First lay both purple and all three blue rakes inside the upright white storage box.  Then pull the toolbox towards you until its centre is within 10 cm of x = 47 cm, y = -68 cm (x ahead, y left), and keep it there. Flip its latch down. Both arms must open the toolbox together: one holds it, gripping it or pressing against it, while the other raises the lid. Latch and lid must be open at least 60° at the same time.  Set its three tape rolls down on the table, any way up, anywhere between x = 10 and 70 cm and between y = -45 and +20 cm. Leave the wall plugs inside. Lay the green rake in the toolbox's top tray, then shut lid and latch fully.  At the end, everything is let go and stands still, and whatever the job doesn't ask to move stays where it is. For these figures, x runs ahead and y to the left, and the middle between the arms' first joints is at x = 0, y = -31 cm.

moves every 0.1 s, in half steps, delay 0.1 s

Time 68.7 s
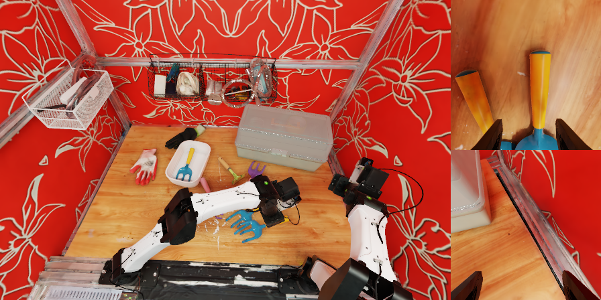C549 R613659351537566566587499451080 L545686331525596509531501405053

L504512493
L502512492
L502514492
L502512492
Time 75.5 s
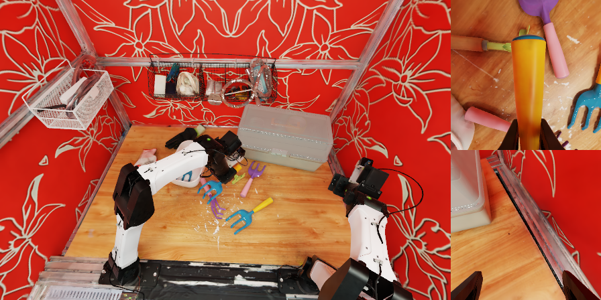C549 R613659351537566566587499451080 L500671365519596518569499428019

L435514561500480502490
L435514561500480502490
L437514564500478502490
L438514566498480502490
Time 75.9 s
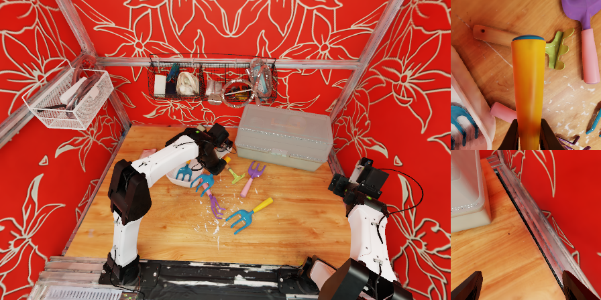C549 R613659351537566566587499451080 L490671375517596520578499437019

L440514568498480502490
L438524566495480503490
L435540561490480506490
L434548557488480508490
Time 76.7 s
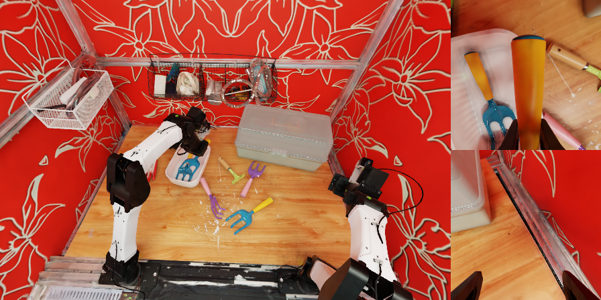C549 R613659351537566566587499451080 L471667396514595527590499456019

L453576537488486506490
L469596518488490506490
L485604511491494504490
L492594506491496504490
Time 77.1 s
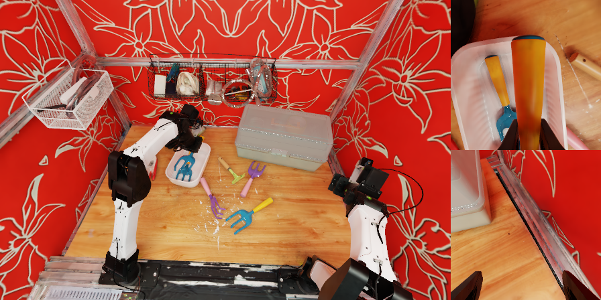C549 R613659351537566566587499451080 L464671401512596527592499462019

L494584509493496503490
L495574513
L492580508495498503490
L491572504493498503490
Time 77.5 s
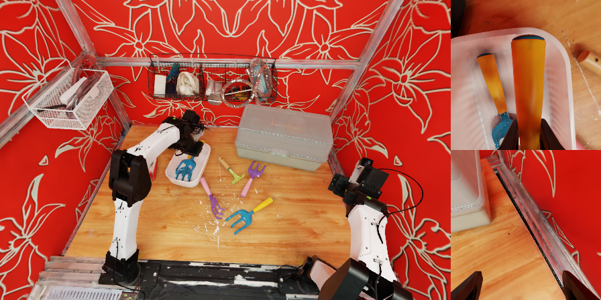C549 R613659351537566566587499451080 L465678401512596526592499462019

L491568504493498503490
L493564505493498503490
L491568502493496505490
L489572502491496504490
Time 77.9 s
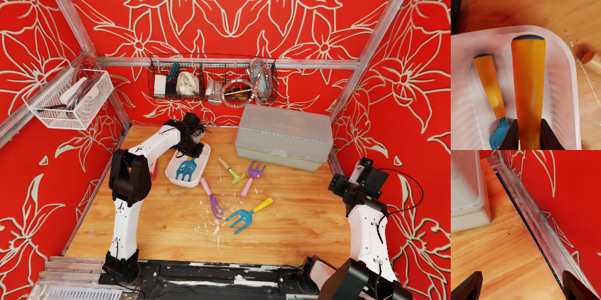C549 R613659351537566566587499451080 L465680402512595527592499462019

L490574500491498504490
L490574500491498504490
L488568497491498504514
L490562498491498504512
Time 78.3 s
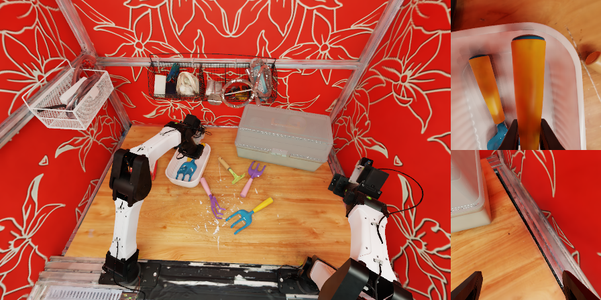C549 R613659351537566566587499451080 L465683402512595527592499462019

L488556497491498504511
L488556497491498504500
L489556495491498504500
L489558495491498504500
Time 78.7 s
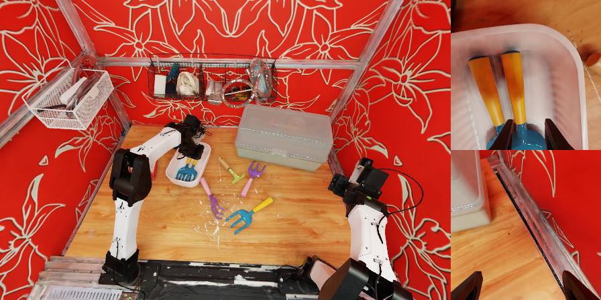C549 R613659351537566566587499451080 L465683402512595528592499462030

L487552495491498504500
L491536496493498505500
L496512501
L500496502
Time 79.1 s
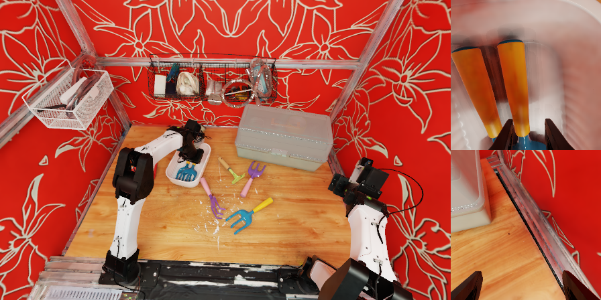C549 R613659351537566566587499451080 L463691401510597523593499463030

L502492502
L502492502
L502492502
L502492502
L502494500
L502494500
L502494500
L502494500
L502494500
L502494500
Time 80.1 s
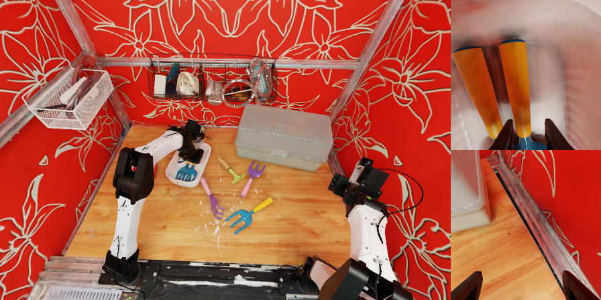C549 R613659351537566566587499451080 L463691401509597524593500463031

L500496500
L500496500
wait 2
L500470498
L500442500
L500418500
L497412495
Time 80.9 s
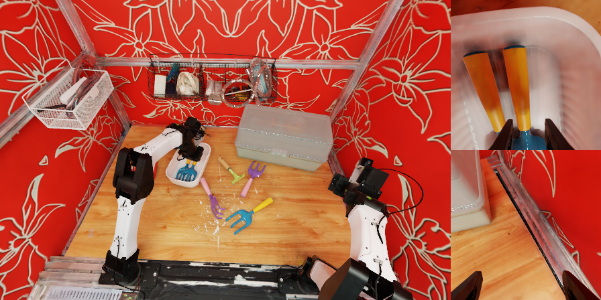C549 R613659351537566566587499451080 L464685403510596525593500463031

L497416485
L497420477493500503500
L515446460491506502522
L529476445489512504522
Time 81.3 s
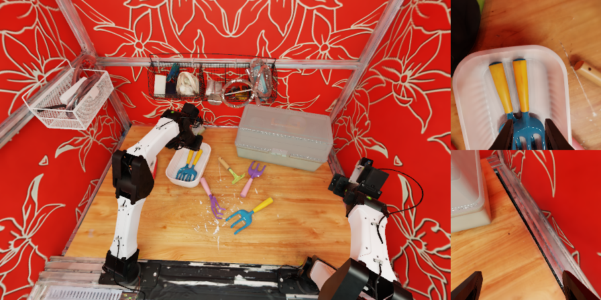C549 R613659351537566566587499451080 L464671405511595529593500463031

L549504429487518505511
L562504426491522504500
L564502426496524501500
L562498434500524500500
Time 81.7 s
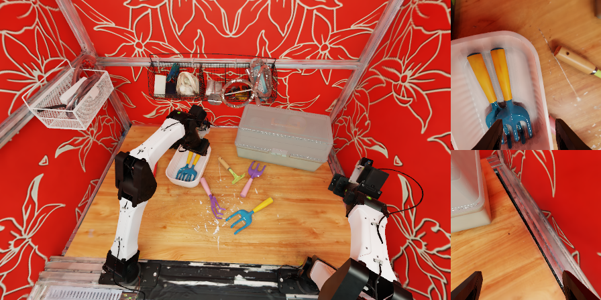C549 R613659351537566566587499451080 L472669396511597522589500455052

L562496442502522498500
L567496449505524497500
L567498447503524497500
L566500445503524497500
